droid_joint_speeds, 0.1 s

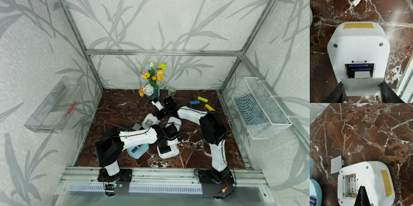R joints 36 121 86 -13 -26 4, 395 73 92, 23 71 -67, 72 -58 -37, 0. L joints -61 97 66 -46 2 12, 154 -1 74, 4 -21 -98, -96 -27 1, 53. Camera -131 60 892, 62 1 -78, 1 -100 0

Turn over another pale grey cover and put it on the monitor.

[0.00, 0.00, 0.00, 0.00, 0.00, 0.00, 1.00, 0.11, 0.22, 0.08, 0.02, 0.14, 0.06, 0.51]
